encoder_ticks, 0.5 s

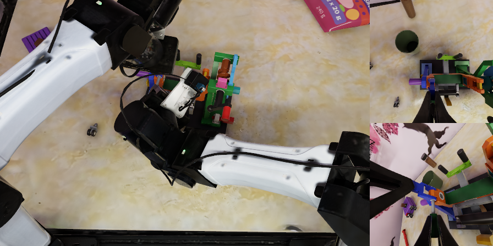R joints 64 109 69 4 47 79, 323 79 145, 90 17 -39, -18 -68 -71, 11. L joints -35 103 99 -59 -9 -20, 370 75 198, 46 -11 -88, -22 -98 1, 7. Camera -2 12 712, 41 1 -91, 1 -100 -1
2771,3290,2837,2094,2585,2943,11,1644,3224,3173,1373,1943,1817,7

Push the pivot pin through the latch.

2768,3292,2843,2090,2583,2939,0,1645,3224,3173,1373,1943,1817,0
